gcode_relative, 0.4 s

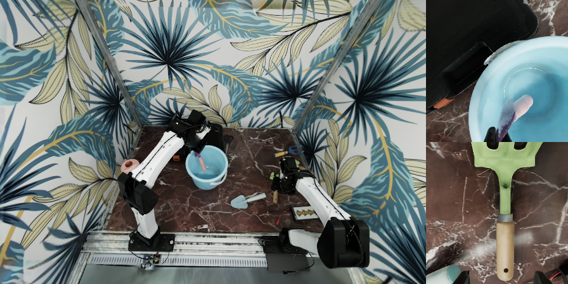R 238 -311 88, 20 -8 -98, -28 -96 2, 52. L 379 110 253, 39 -15 -91, -57 -81 -11, 4. Camera -97 47 886, 62 -1 -78, 1 -100 3

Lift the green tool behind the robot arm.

T1 G91 G1 X0.0 Y-5.2 Z-6.2 A0.4 B1.0 C-1.8 S51.8
T2 G91 G1 X0.4 Y-0.4 Z-0.1 A0.0 B0.0 C0.0 S0.0
